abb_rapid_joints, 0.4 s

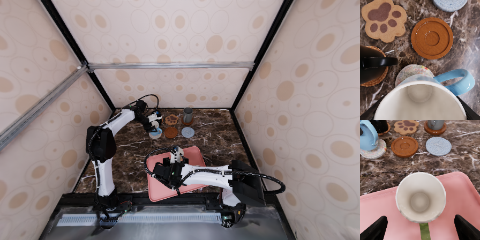R joints 75 91 58 -43 48 70, 202 -42 123, 76 -5 -65, -4 -100 3, 95. L joints -14 124 105 -55 23 51, 453 126 108, 17 -44 -88, -93 -37 1, 81. Camera -61 -58 798, 64 -1 -77, -1 -100 0
T_ROB_R: MoveAbsJ [74.7,91.4,57.9,-43.2,48.2,70.2], vmax, fine, tool0;
T_ROB_R: g_MoveTo 94.7;
T_ROB_L: MoveAbsJ [-13.6,123.6,104.9,-54.8,23.0,50.9], vmax, fine, tool0;
T_ROB_L: g_MoveTo 80.6;

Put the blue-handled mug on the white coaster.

T_ROB_R: MoveAbsJ [67.9,96.8,53.7,-27.9,47.0,64.4], vmax, fine, tool0;
T_ROB_R: g_MoveTo 95.4;
T_ROB_L: MoveAbsJ [-13.6,125.8,103.0,-50.0,23.2,51.6], vmax, fine, tool0;
T_ROB_L: g_MoveTo 67.1;
